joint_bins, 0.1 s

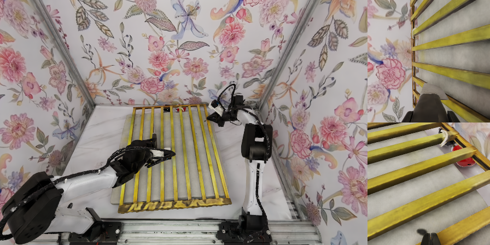R joints -3 141 116 -37 -56 -58, 557 -200 98, 31 81 -49, 93 -36 0, 0. L joints -40 79 35 19 -19 71, 338 89 161, 87 -31 -40, -42 -3 -91, 33. Camera -126 -41 842, 66 -1 -75, 0 -100 1

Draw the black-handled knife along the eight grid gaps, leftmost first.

128 128 129 127 128 128 0 121 122 125 122 121 125 0
